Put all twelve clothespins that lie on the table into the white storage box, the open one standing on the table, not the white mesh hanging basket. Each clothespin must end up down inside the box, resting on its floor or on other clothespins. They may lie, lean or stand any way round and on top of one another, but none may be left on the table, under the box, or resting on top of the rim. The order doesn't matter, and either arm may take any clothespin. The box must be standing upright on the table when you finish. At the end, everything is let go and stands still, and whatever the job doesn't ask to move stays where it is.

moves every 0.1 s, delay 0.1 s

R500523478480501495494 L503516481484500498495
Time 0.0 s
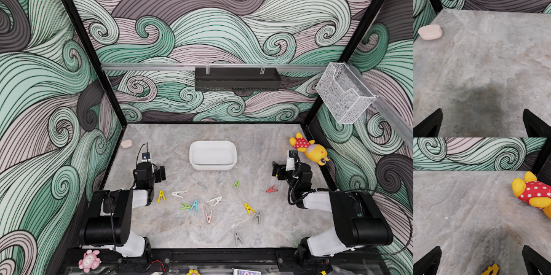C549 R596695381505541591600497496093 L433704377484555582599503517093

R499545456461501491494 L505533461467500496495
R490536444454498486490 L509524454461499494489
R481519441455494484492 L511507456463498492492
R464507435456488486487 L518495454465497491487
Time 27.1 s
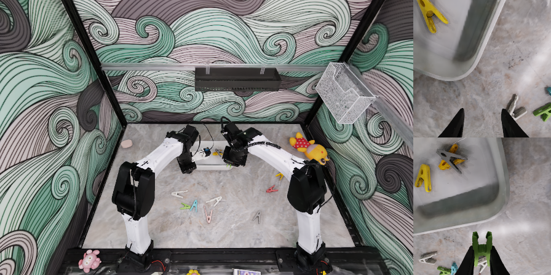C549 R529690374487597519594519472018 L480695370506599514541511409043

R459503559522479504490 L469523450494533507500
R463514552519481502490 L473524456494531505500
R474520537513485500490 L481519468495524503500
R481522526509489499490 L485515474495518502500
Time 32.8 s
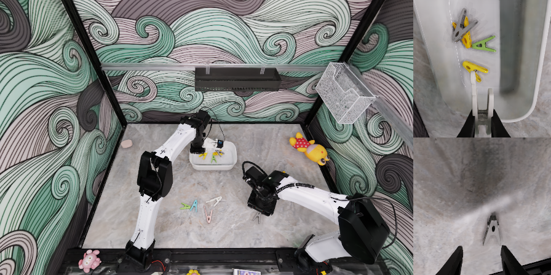C549 R556706326498600500588501453044 L494691394510597524493525403018

R510501489498502497500 L510503506
R508501491498502498500 L509504505
R506500493498501498500 L507504504
R505501495 L504502504
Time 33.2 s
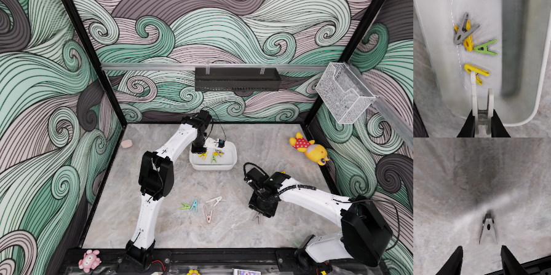C549 R557706324499600500587501451044 L495691394511596524494525403018

R504500497 L502499503
R502500499 L502498502
L501498501
hold
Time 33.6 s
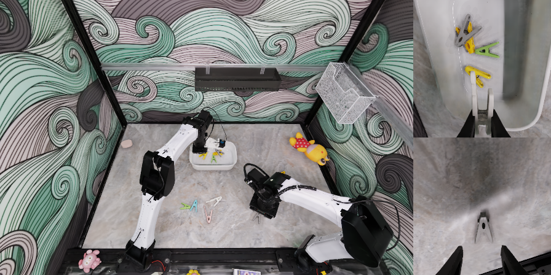C549 R558706323500600498587499451044 L496692395511596525495525403018

hold
hold
R496512505503498502500 L503506509503500498490
R493524509505496504500 L505514519506500497490
R495530506504496502500 L502532518504500498490
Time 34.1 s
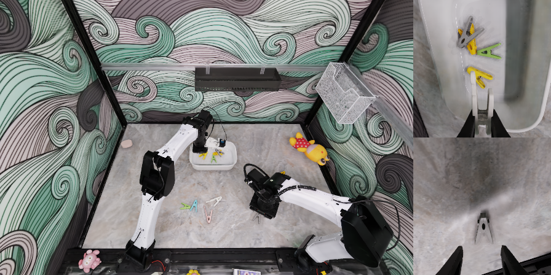C549 R558708323500600499587499451044 L497692397512595527495528404018

R497529504502497501500 L497551511499500501490
R498522502500497499500 L494557503495500503490
R501517499499497498500 L492552500495500504490
R500510500499497499489 L492535499496500503490
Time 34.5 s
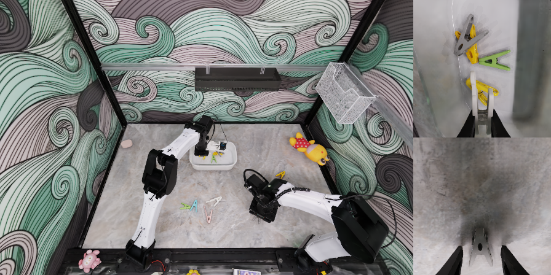C549 R559715322500600498588499452044 L499704399513595527495528404018

R501506499499498499489 L491523498497500502490
R500503501500498499478 L491516497497500502514
R499501502500498499484 L489516494496500503500
R502500498498498498473 L487515489494500504519
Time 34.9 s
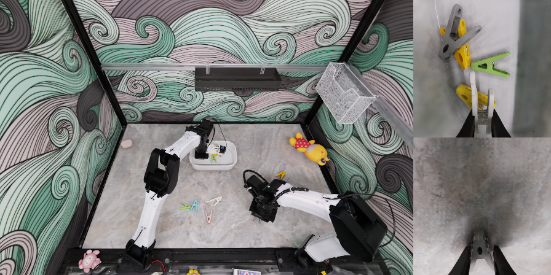C549 R559716322500600498588499452024 L499709399512596526495526404024

R505500495497498497479 L486514485492500505508
R503494498497498497485 L485504483492500505500
R500488503498498497485 L484493482491500505500
R491479520501495500485 L485474482494500504500
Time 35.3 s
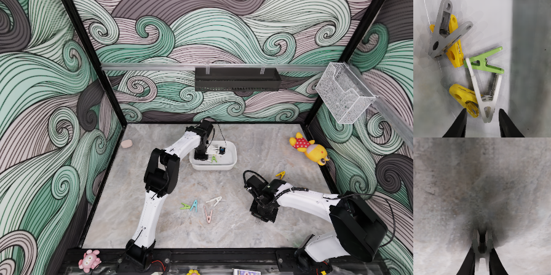C549 R560715321502600496588496452016 L497710397510597522494523403037

R482473537504493503490 L487454484497500503500
R479471558508487506490 L486441477500500501500
R481473572510483507490 L485430469503501500500
R483475579513478506490 L482439452502501501500
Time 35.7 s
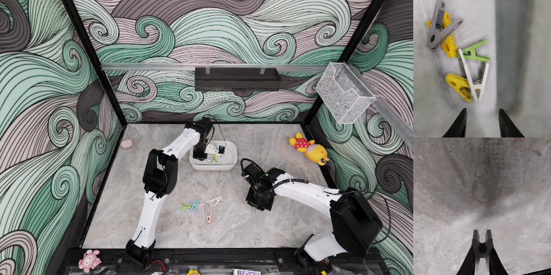C549 R554706333497600502590504457016 L496701393509598519494519402037

R480477581515474505490 L478458437499502502500
R471480578516471504490 L476487426494502504505
R463482576517470503490 L477505424492502505505
R454485569517470502490 L477516428492502505505
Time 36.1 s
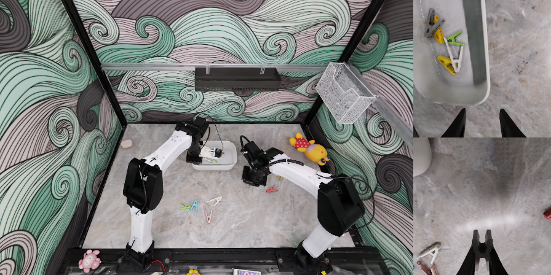C549 R550699354491599513596512474016 L491688378510598520492520402039

R449488564516471501490 L479519432494502504500
R445490559515473500490 L480522435495501503500
R441491556515473500490 L480525436495501503500
R445493552514476499490 L482527445495501503500
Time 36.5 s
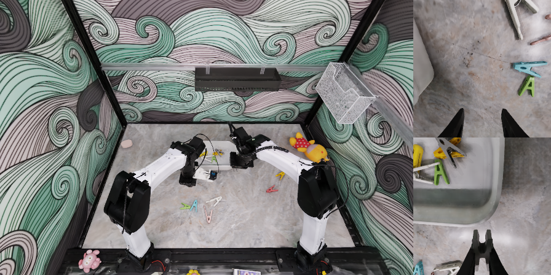C549 R534694376484596525599516505016 L483696351504600507488508401043

R452495549513478499490 L484528452495501503500
R463496544511484499490 L486523465495500503500
R471496541511488500490 L487518472495500504500
R482499527507492500490 L491508484498499502500
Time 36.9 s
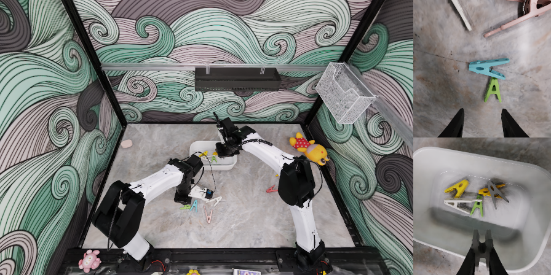C549 R519691391477592533596515526016 L479705336500600500486500401043

R489502515505495500490 L494503489
R494505508502496499490 L495500492
R494506507502497500490 L495499493
R494505507502498500490 L494499492
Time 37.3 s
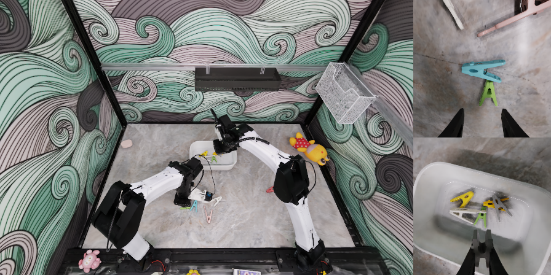C549 R517690394476591535595514530016 L479707335500600500487500401043

R494505508502498500490 L494499492
R494504508 L494499493
R495502507 L495499495
R496499504 L496500496
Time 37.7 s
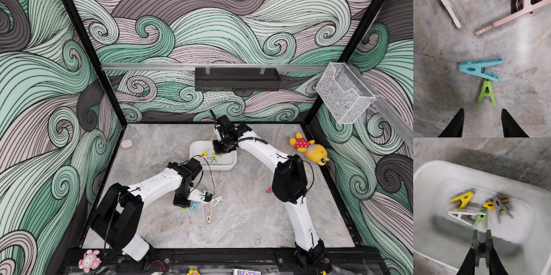C549 R516692395476591534594513531016 L478706334500600501487501401043

R497497503 L497501497
R498497503 L498501498
R498498501 L498501499
hold
